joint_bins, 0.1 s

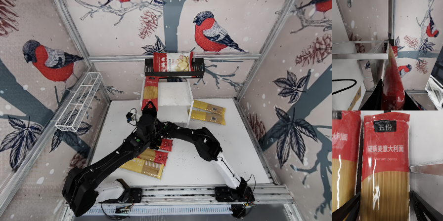R joints 51 139 109 -33 -12 -24, 328 159 15, 9 47 -88, 98 -21 -1, 94. L joints -40 70 53 18 -41 -89, 367 145 360, 100 4 -2, 2 -2 100, 26. Camera -118 58 900, 64 0 -77, -1 -100 -1

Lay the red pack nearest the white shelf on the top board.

128 129 129 128 128 128 255 128 128 128 128 128 128 0
